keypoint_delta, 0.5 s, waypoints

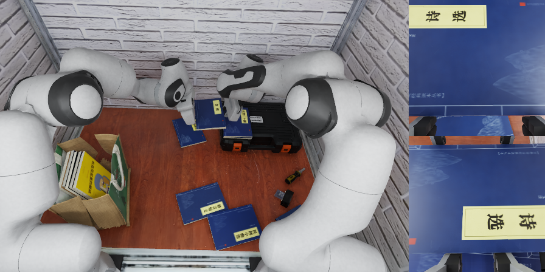R 117 736 748, -29 96 -2, -9 -1 100, 28. L -32 741 730, 27 96 3, 8 0 -100, 78. Camera 891, 2 78 63, 100 -3 0

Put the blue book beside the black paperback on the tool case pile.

R539493500480494495484494505 L582489501490503498502501498
